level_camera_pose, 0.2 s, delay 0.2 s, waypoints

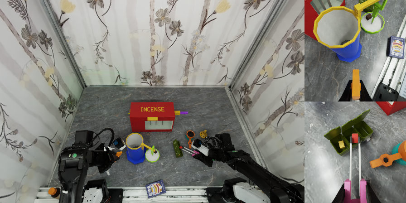R 255 847 318, -60 74 30, 45 1 89, 29. L -155 713 253, 53 79 31, 49 2 -87, 13. Camera 891, 1 77 63, 100 -1 0
R564712330440574530545501589029 L461678313553579531549502413013

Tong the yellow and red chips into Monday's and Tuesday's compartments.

R562711331441575530546501589026 L461678313553579530548501412000
